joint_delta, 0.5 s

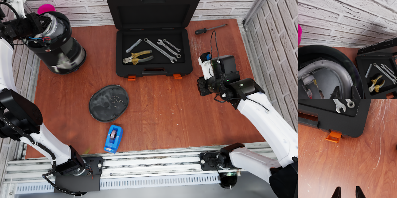R joints 16 70 53 -39 0 0, 306 -217 165, 53 16 -83, 28 -96 -1, 18. L joints 21 111 109 -38 40 -2, 524 385 290, 76 -41 -50, -17 -87 46, 14. Camera -21 19 856, 35 -2 -94, -4 -100 1

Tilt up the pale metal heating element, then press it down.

R500500500500500500501 L572482375803679238495
